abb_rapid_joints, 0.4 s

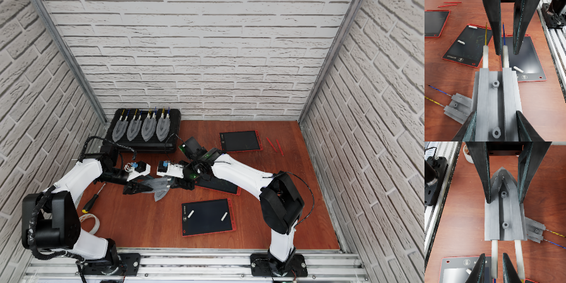R joints 47 104 84 -37 -31 -38, 249 89 173, -6 69 -72, 100 7 -2, 17. L joints 5 86 57 -60 55 89, 257 185 155, 6 -81 -58, -100 -8 1, 42. Camera -134 -58 910, 63 0 -78, 0 -100 1
T_ROB_R: MoveAbsJ [47.3,104.2,84.3,-36.9,-31.1,-37.7], vmax, fine, tool0;
T_ROB_R: g_MoveTo 17.4;
T_ROB_L: MoveAbsJ [4.9,86.1,57.2,-60.4,54.6,88.8], vmax, fine, tool0;
T_ROB_L: g_MoveTo 41.7;

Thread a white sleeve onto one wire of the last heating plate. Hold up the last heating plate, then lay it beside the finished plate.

T_ROB_R: MoveAbsJ [42.4,85.9,68.5,-33.0,-24.0,-27.3], vmax, fine, tool0;
T_ROB_R: g_MoveTo 17.2;
T_ROB_L: MoveAbsJ [5.6,85.5,58.5,-59.0,54.1,84.8], vmax, fine, tool0;
T_ROB_L: g_MoveTo 0.0;
